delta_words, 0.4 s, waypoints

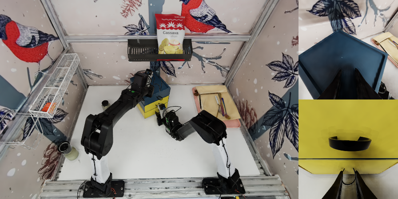R 67 847 584, -45 31 83, 88 -1 48, 30. L 4 648 635, 33 54 77, 92 1 -40, 29. Camera 883, 0 77 64, 100 -1 0

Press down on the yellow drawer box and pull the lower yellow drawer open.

R right 13 near 26 tipnear 1 ccw 1 close 30 L left 3 down 29 near 9 tipnear 5 tipleft 2 close 1
